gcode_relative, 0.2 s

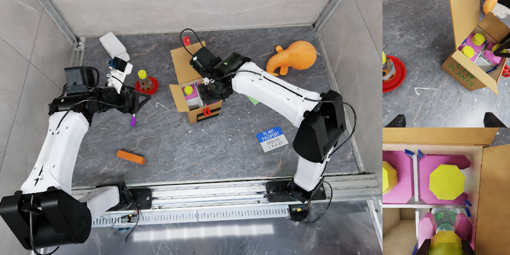R 337 -26 126, 24 6 -97, 29 -96 1, 31. L 321 217 200, 46 -63 -62, -58 -75 33, 73. Camera -21 53 804, 34 0 -94, -5 -100 -2

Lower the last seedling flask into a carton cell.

T1 G91 G1 X-1.5 Y0.3 Z-14.7 A-0.5 B0.6 C0.0 S0.0
T2 G91 G1 X0.0 Y0.0 Z0.0 A0.0 B0.0 C0.0 S73.9
